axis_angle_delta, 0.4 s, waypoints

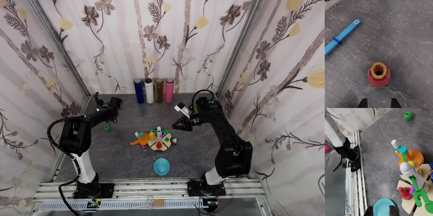R 249 -132 257, -6 90 -42, 82 -19 -54, 17. L 459 318 84, 48 51 -71, 73 -69 0, 25. Camera -141 -59 877, 64 -1 -77, -2 -100 0

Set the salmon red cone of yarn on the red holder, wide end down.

right position: 0.0 0.0 0.1; rotation: 0.58 0.81 0.00 0.4
left position: 1.4 1.1 -1.3; rotation: -0.95 -0.25 -0.17 0.3; gripper: 5.5
